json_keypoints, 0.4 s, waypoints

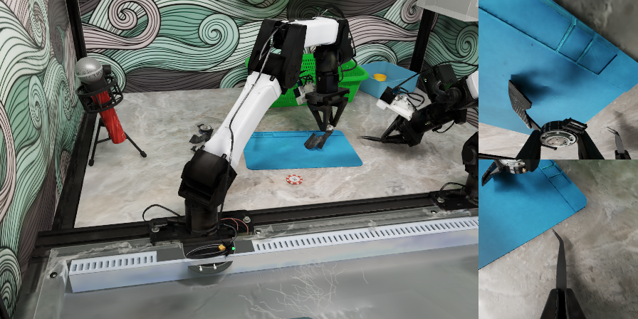R 244 -206 40, 53 49 -69, 76 -64 12, 9. L 299 -63 64, -17 -9 -98, 43 -90 1, 36. Camera -662 364 557, 84 -17 -51, -18 -98 2
{"right": {"points": [180.0, -264.9, 122.4, 233.2, -196.5, 38.2, 254.8, -214.8, 41.8]}, "left": {"points": [319.4, -52.5, 182.2, 311.3, -88.4, 64.6, 287.4, -38.1, 64.1]}}

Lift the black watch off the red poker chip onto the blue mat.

{"right": {"points": [173.1, -206.1, 174.1, 247.6, -173.4, 85.3, 262.1, -180.5, 97.2]}, "left": {"points": [322.9, -54.8, 145.8, 312.0, -87.9, 28.2, 288.1, -42.5, 28.8]}}
